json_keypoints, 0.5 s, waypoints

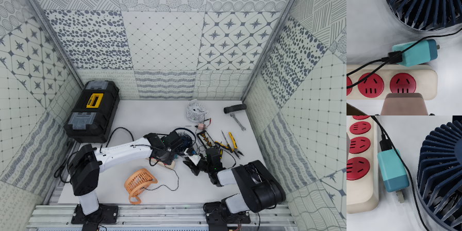R 251 -125 41, 45 74 -51, 84 -54 -3, 18. L 243 -16 103, 25 -9 -96, -41 -91 -2, 40. Camera -100 -50 884, 62 0 -78, 0 -100 0
{"right": {"points": [197.2, -213.7, 101.3, 235.2, -115.1, 41.2, 267.4, -135.8, 39.9]}, "left": {"points": [212.9, -4.8, 218.1, 230.8, -43.2, 102.0, 255.1, 11.4, 103.1]}}

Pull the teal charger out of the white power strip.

{"right": {"points": [205.1, -196.1, 92.1, 242.7, -97.0, 32.7, 274.9, -116.8, 32.1]}, "left": {"points": [212.8, -4.9, 218.2, 238.9, -25.1, 102.4, 247.0, -6.8, 102.8]}}
